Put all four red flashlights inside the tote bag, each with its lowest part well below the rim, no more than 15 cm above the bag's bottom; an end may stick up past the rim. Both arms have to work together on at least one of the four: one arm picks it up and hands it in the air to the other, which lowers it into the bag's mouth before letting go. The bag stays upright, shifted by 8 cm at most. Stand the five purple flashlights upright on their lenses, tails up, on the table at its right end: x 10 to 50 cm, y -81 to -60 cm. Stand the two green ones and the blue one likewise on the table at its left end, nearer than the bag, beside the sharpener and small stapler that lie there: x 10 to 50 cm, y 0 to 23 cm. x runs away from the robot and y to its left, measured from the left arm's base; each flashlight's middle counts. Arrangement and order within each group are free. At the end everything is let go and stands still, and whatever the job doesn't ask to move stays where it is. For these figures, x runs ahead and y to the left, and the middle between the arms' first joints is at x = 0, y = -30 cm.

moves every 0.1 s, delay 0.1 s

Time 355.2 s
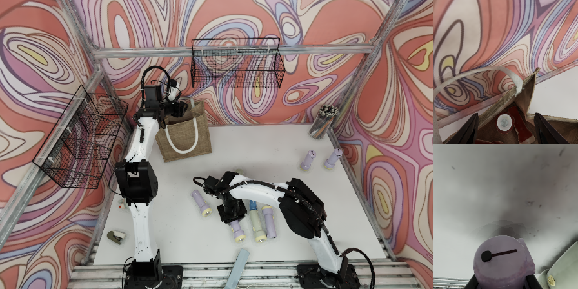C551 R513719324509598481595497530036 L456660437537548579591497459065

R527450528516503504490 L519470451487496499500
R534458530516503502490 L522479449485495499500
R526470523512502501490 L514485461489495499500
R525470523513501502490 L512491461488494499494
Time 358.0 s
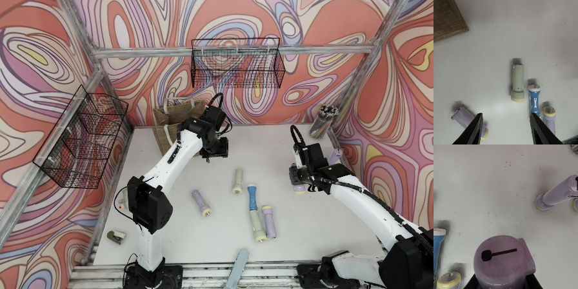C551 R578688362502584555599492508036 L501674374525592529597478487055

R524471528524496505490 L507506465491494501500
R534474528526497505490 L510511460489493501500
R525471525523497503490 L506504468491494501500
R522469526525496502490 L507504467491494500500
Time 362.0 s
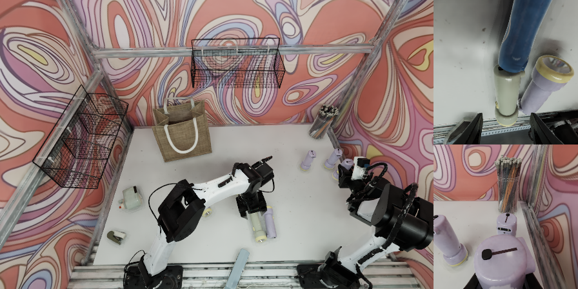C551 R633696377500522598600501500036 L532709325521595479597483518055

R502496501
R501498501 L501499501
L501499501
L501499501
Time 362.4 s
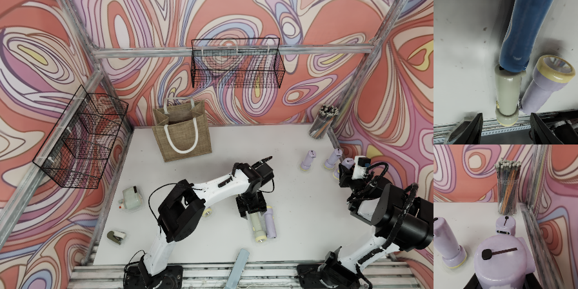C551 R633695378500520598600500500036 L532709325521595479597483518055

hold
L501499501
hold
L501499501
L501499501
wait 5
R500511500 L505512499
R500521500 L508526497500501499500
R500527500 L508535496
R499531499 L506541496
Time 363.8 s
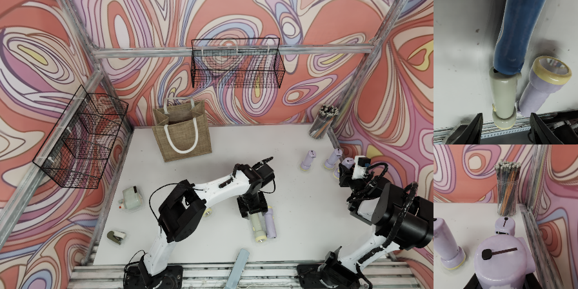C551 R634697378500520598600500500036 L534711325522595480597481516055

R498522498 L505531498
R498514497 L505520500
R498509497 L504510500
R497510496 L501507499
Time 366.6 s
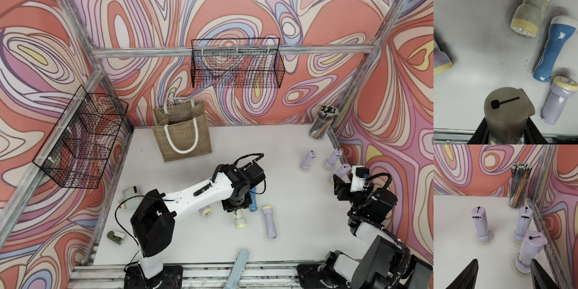C551 R619687359500527596600498501059 L513696331504599514598493520036

R471512479488501502495 L450465525521494508490
R471513479487501503495 L450466525521495508490
R471513479487501503500 L451468526521495508490
R471514478487502503500 L451469527522496508490
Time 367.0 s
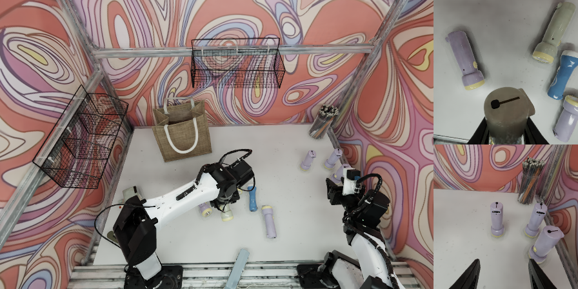C551 R609686354498532595600497503055 L500691336495596528597497525036

R471515477487503503500 L452470528523496508490
R472515477487504503500 L454471527523496507490
R476517477487505503500 L454472528524496507490
R479517478487505502500 L454473530525496507490
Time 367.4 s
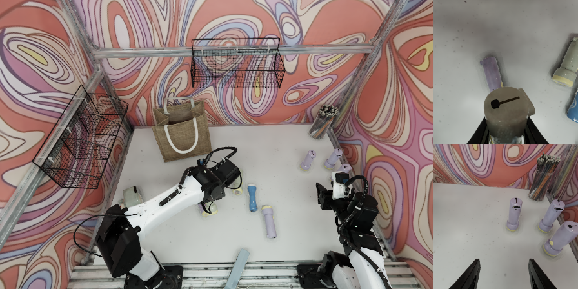C551 R597685349495536593600497507055 L486688341486590541596502529036

R483515479488506501500 L455474530524496508490
R486510481490506501500 L455475531525496508490
R488506483492507500500 L455476531525496508490
R490502485494507500500 L455477530525496508490
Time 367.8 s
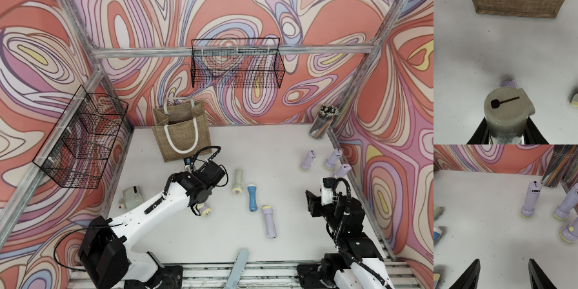C551 R588690344493546588600499509055 L472688346477581554594504533036

R490498486496507500500 L456477531526496508490
R491495487497508500500 L457477532527496508490
R492493488498508500500 L459477531526496507490
R490494488498508500500 L460476531527496507490
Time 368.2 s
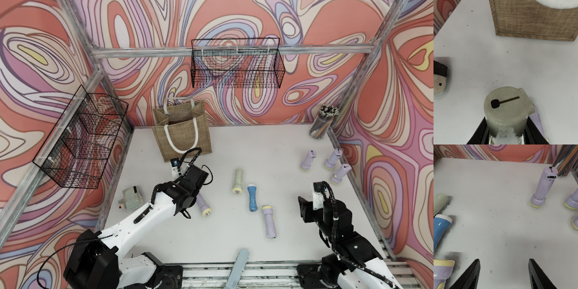C551 R580693339492552585600500510055 L458691351469570564592507537036

R489496487497508500500 L460475532528496507490
R493497490497508500500 L468473529525497506490
R490498488497509500500 L468472529526497506490
R486498487497509500500 L468471531527497506490
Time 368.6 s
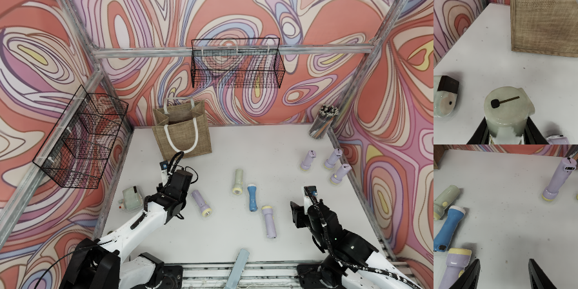C551 R573695335492556582599500510055 L446695356462559571591508541036

R476501483497507500500 L464475529528496507490
R476502483497508501500 L466476529528496507490
R488498489499510502500 L479472526524498504490
R489498491500510502500 L483469525524499503490
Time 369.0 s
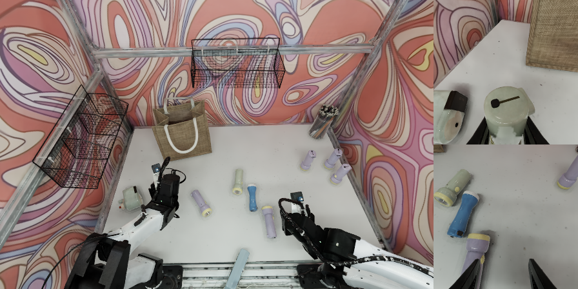C551 R562699329491563577599498513055 L435700360455547576588510546036

R487498491500509503500 L485467525524500503490
R485498491500507502500 L485472520521499503490
R487501493500506501500 L487475517518499503490
R491499495501506502500 L490471516519499502490
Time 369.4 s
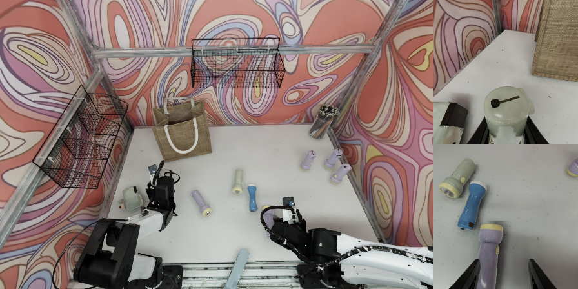C551 R556703325494567574600498509055 L430701363454538580588508547036

R491497496501505502500 L490471515518499502490
R493494498502504502500 L491473513516499501490
R494495499502503501500 L493473512515499501490
R496495500502503500500 L494474511514499501490
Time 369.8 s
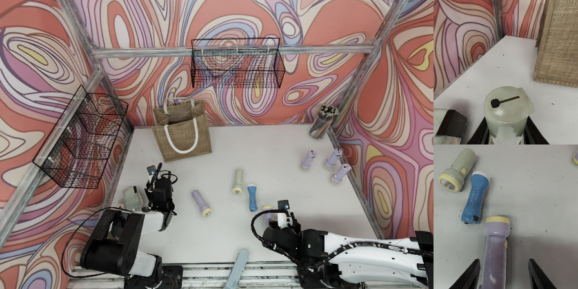C551 R553706323496569573600499506055 L428702365453533582588507548036

R495496500502502500500 L494476509513498501490
R494496501502502501500 L493478508512498501490
R495494501503501501500 L494477508512498501490
R496495501503501501500 L494477507512498501490
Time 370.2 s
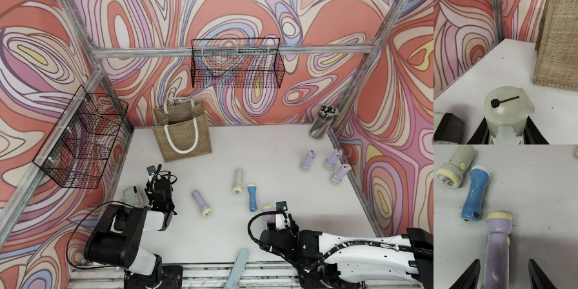C551 R552708322497570572600499505055 L428702366453530583588506548036

R497496501 L494478507512498501490
R498496502 L494477507511498501490
R500495502 L494476507510498501490
R502494501 L494475507510498501490
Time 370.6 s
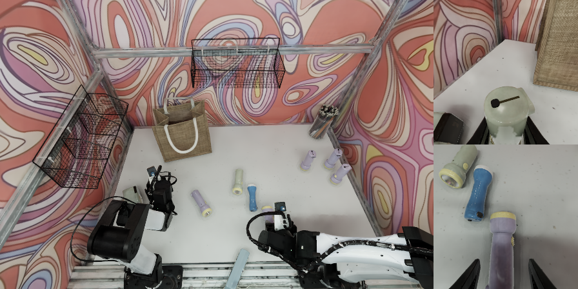C551 R550709322496569572600501505055 L428703366453529583588505548036

R503494501 L494475506510498501490
R503494501502501498500 L494475506510498501490
R503494501502501498500 L496478506509498500490
R503494501502501498500 L498481505507499500490
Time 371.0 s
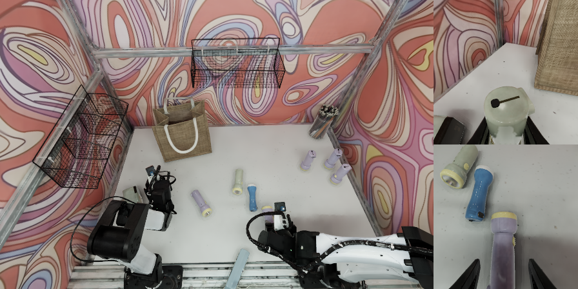C551 R550709322496569572600501505055 L427701367452526584587504549036

R502495502 L499485504506499500490
R501495502 L499489503504499500490
R501497501 L499494503
L499497502
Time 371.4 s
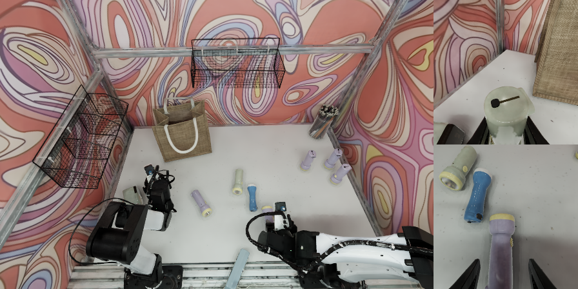C551 R551708322497568573600500504055 L426698368452521585587502549036

hold
hold
L500502500
L500502500
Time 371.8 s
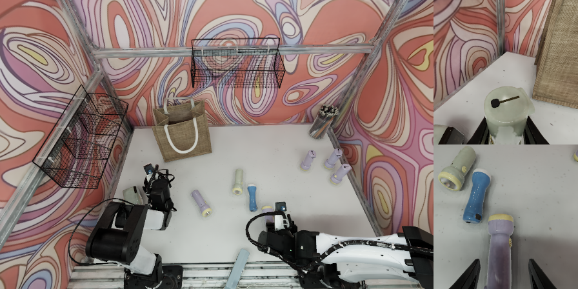C551 R551708322498568573600499504055 L426697368451520585587501550036

L500502500
L500502500
L500503499
L501502499
L501502500
L501502500
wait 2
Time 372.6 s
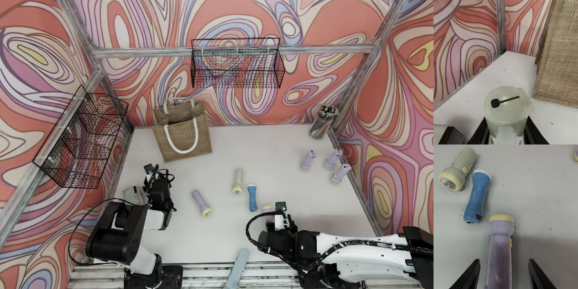C551 R551707322498568573600499504055 L426697368451521585587502550036

hold
R496512500 L501508500
R494522501500501500500 L500515500
R493530501 L501519500
R497527500 L501516499
R498522500 L500510498
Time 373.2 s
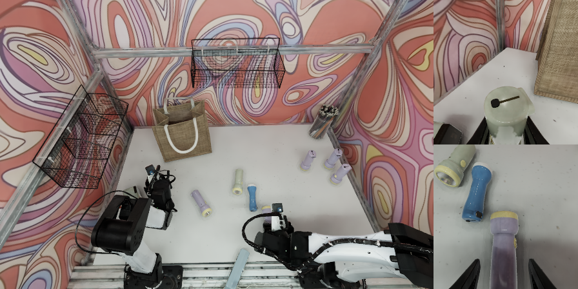C551 R549713323499568573600498503055 L426701369451523584587503550036

R498518500 L500507497
R500519500 L500509496
R502518499 L500511495
R503516500 L500511494
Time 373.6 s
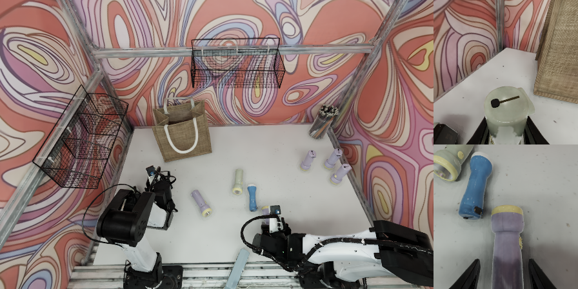C551 R548717323498568573600500503055 L426703370451521585587502550036

R503515500 L500510494
R504512499 L500508494
R505513499 L500509494
R506514499 L500510494
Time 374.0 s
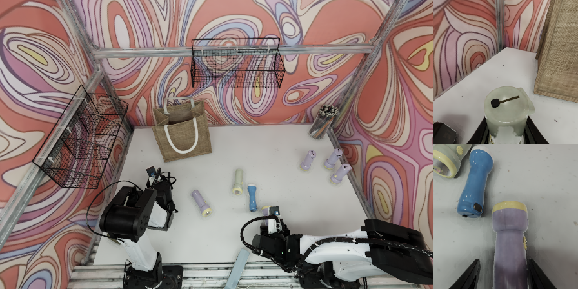C551 R547720323497568573600501503055 L426704370451520585587501550036

R507513499 L500511494
R507510499 L500509494
R506507499 L500507494
R507508499 L500507494
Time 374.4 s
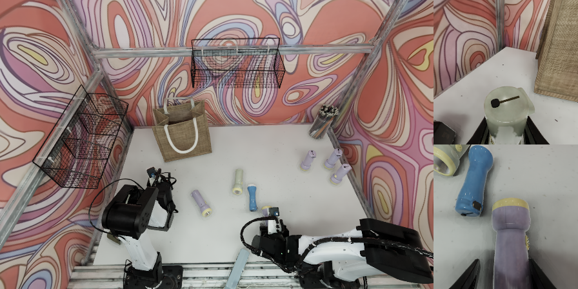C551 R547721323497568574600502503055 L426705370451520585587501550036

R507508499 L500508494
R508508499500501497500 L500507495
R507506498 L500503497
R504503499 L500502498
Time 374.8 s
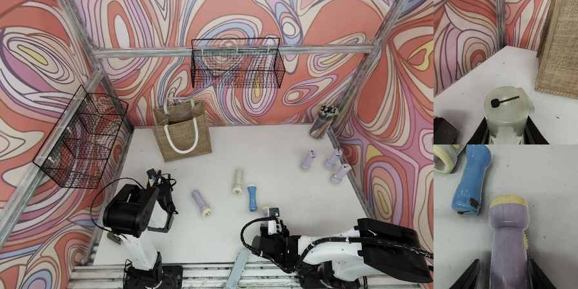C551 R548723323498568573600500503055 L426706368451520585587501550036

L500502499
L501502499
L501502499
L500502499
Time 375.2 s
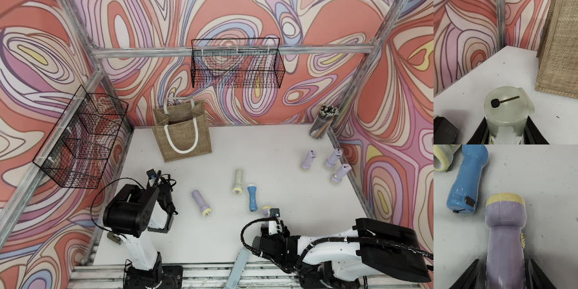C551 R549723323498568574600500502055 L426706368451520585587501550036

L500502499
L500502500
L500502500
L500502500
L500502500
L500502500
L500502500
L501502500
L501502500
L501502500
L500502499
L500502500
hold
L500502500
R500500500499499500460 L500502500499500500525
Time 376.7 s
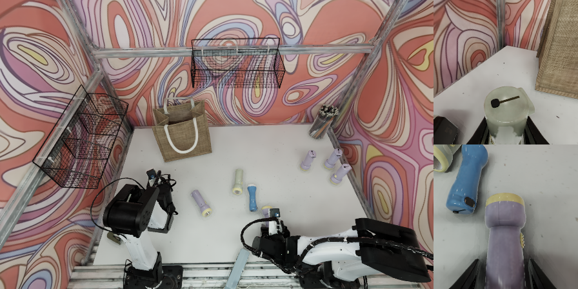C551 R549723323499568574600500502055 L426706368451520585587501550036

R500500500499499500460 L500502500499500500525
R500500500500499500464 L500502500500500500522
R499500500499500500464 L500498501
R499500500499500500464 L500496501
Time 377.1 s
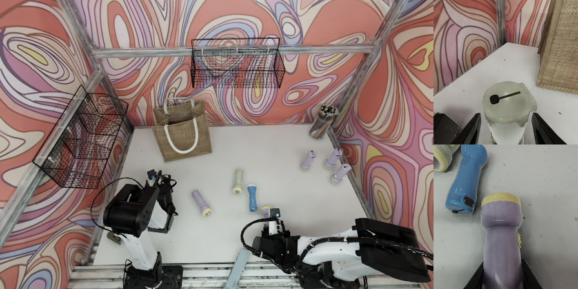C551 R549723323499567574600500502036 L426708368451523584587503550059

L500492502504500500500
R500486499498499499490 L505486496504500500500
R501471499497498499490 L509481490
R506459501492495496490 L513477484502500499500
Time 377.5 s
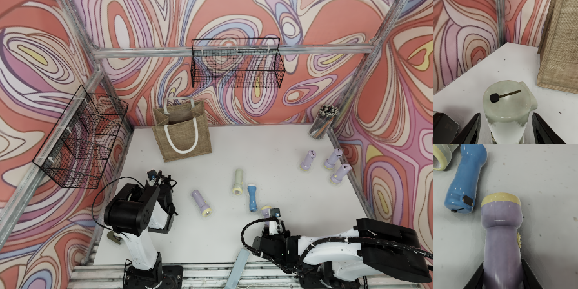C551 R550722322499568573600498503036 L427707367451522584587503549059

R511455503487493493490 L514477481501500498500
R523467504482490487490 L515488481497500497500
R532480502478487483490 L517500482493500496500
R536490500476484482490 L521509484490501495500
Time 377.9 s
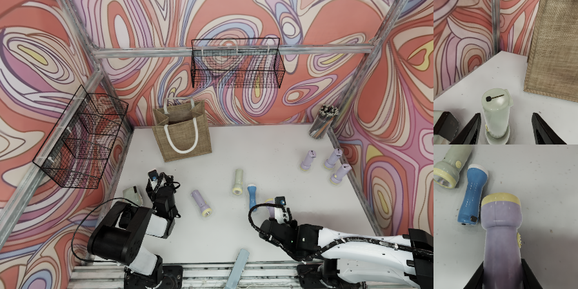C551 R554708325499575566600497506036 L433697363455518587589498546059

R535491500475482484490 L522513486488502494500
R532489501476480486490 L523513488488502493500
R530488503476479488490 L524510490489501492500
R529488504477479490490 L525508490489501491500
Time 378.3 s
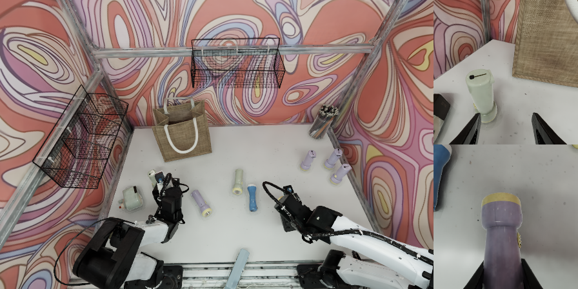C551 R569706328509588546597482516036 L442700359462529588591496541059

R529489505477479490490 L524508488489501491500
R530490506477479491490 L523508486488500492500
R531489507477479491490 L523508484487500492500
R533489508477480491490 L522506483487500493500
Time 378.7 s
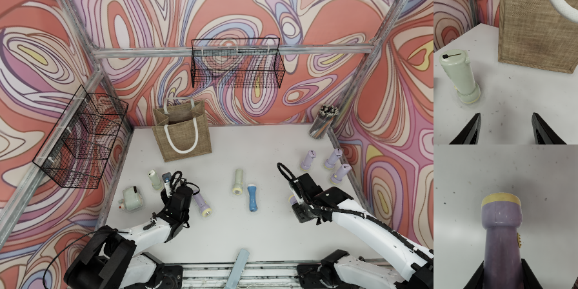C551 R581704330516595525592476532036 L452702357470541586593491536059

R535488509478480491490 L520504481487499493500
R537489509478481491490 L520504480486498493505
R538488509478481491490 L520503479485498494505
R526490506484485494490 L512502483488498496500
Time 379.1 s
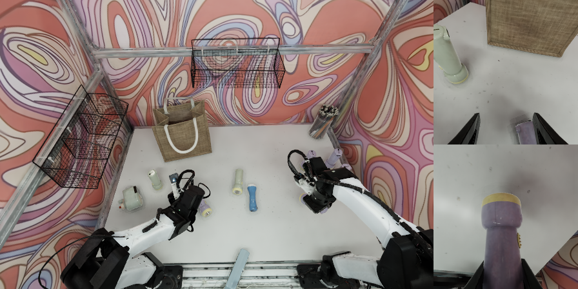C551 R594702334523597506584477550036 L461702352476553582593488535063

R528490506484486493490 L511503482487497497500
R533490506483487492490 L512505480485497497500
R528491506486490493490 L511502484488497498500
R532491507485490492490 L513502483487496498500
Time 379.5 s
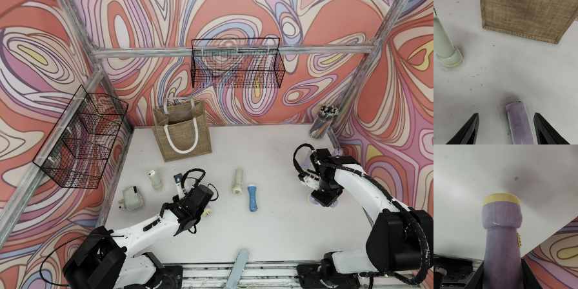C551 R604701336531595494575480563036 L467702348479562575592487537064

R535490505483488491490 L513503480485495499500
R528490505486491493490 L510502484487496500500
R534491505484490492490 L510501483487495500500
R536491505482489491490 L510503480485494501500
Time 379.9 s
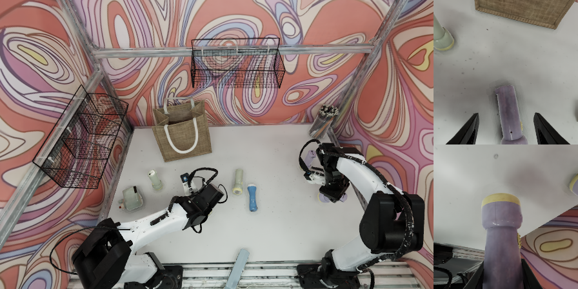C551 R613700339539591484568483571036 L473703345480571567591488540064

R529492505485491492490 L507502484488495501500
R530493504484491492490 L508503483488494501500
R528493502484491492490 L505504483488493502500
R525493503486493493490 L505503485489494503500
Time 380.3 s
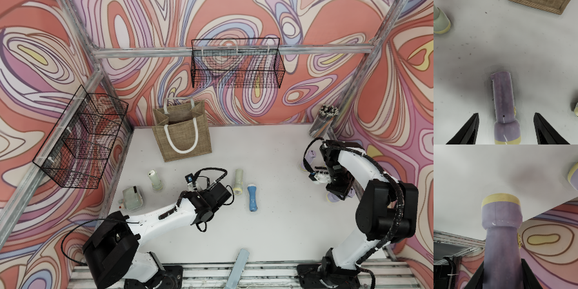C551 R622699342548585476561488578036 L479704342479578559589491544064

R525495502487494493490 L505504486490495503500
R521496500487494494490 L501505487491495504500
R519496500488494494490 L501505488492495504500
R514496499490496496490 L499502490494496503500
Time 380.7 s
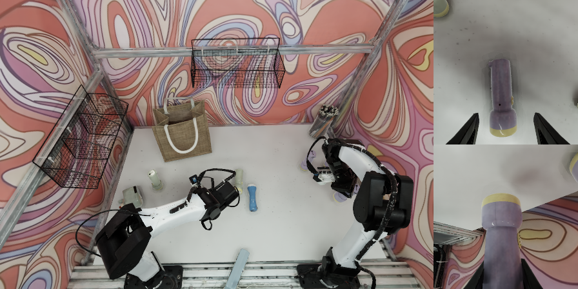C551 R629699343554579471556492583036 L482706339476582551587495548064

R512497499491497497490 L498502491495497503500
R511497499492497497490 L497502493495497503500
R511499499492497497490 L499504493495498504500
R509499499492497497490 L498503494496498504500
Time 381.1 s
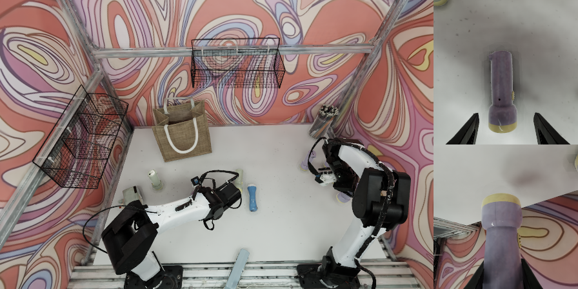C551 R632700344558575469552495585036 L484708338475584548586497551064

R508501499493498497490 L497502494497498503500
R507503500494498497490 L496501495498498503500
R506501500495499498490 L496500495498499503500
R505500500496499498490 L496500496498499503500
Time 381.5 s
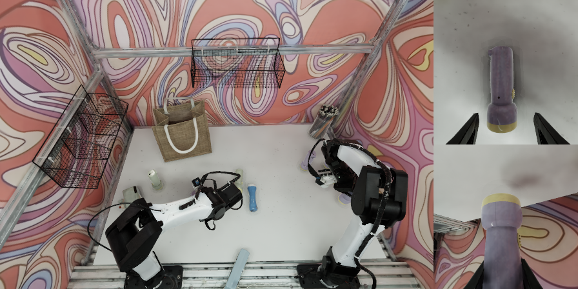C551 R633701343560573466551498586036 L484710337474585546585498552064

R504499499497500499490 L495499496498500503500
R504499499 L495498496498500503500
R504499499 L495498496498500504500
R503499499 L495498497498500504500
R503498500 L495498497499500504500
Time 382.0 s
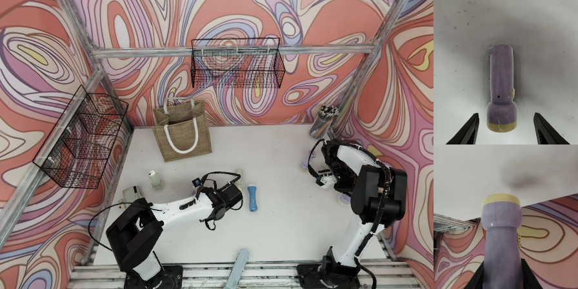C551 R634701343561572466550499586036 L484710337474585545585498552064

R501498500 L496498498
R501498499 L497497499
R500498497 L498497501
R500499497 L499498502
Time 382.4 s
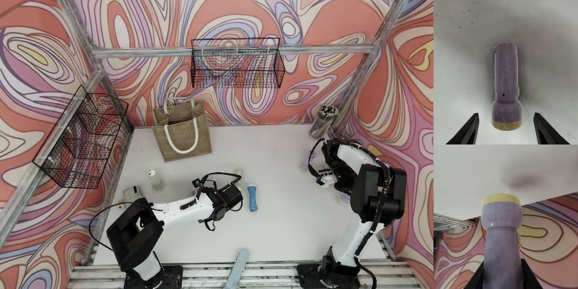C551 R635701344561571465550499586036 L483710336472586544586501552064

R500499498 L499499502
hold
hold
hold
